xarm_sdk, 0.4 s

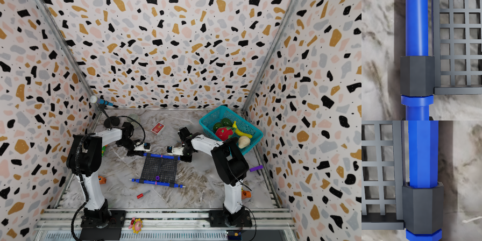R 312 -78 23, 5 26 -97, 99 -12 2, 16. L 344 174 21, -6 -49 -87, -99 12 0, 16. Camera -114 -55 889, 64 -1 -76, 0 -100 1
right.set_servo_cartesian([312.5, -77.9, 23.2, 179.0, -15.1, 83.4])
right.set_gripper_position(127)
left.set_servo_cartesian([343.5, 174.0, 21.0, -179.7, -29.3, -97.1])
left.set_gripper_position(127)

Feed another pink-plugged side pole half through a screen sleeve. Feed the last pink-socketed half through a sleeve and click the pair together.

right.set_servo_cartesian([310.5, -84.5, 19.0, 179.1, -13.5, 82.8])
right.set_gripper_position(0)
left.set_servo_cartesian([343.1, 179.1, 18.0, -180.3, -27.8, -96.3])
left.set_gripper_position(0)
